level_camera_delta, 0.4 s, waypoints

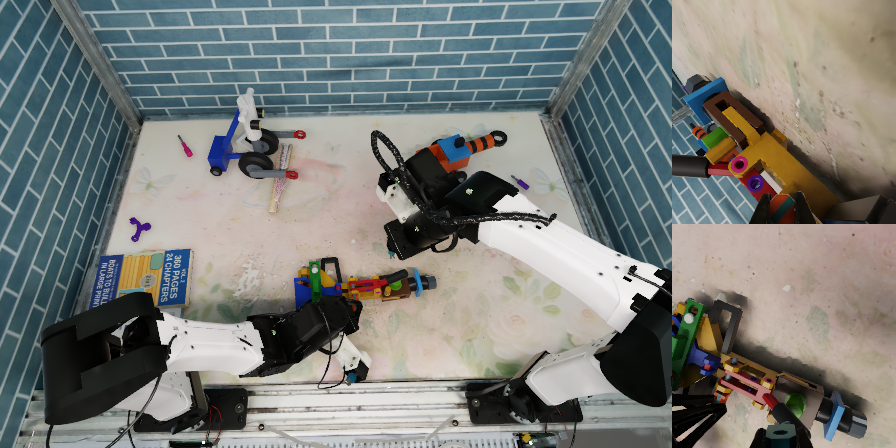R 101 676 360, -32 92 22, 86 18 49, 16. L 27 786 276, 56 62 55, -70 71 -8, 14. Camera 833, -1 86 51, 100 1 0

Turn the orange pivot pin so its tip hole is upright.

R500500500500500500484 L500500505500501501486
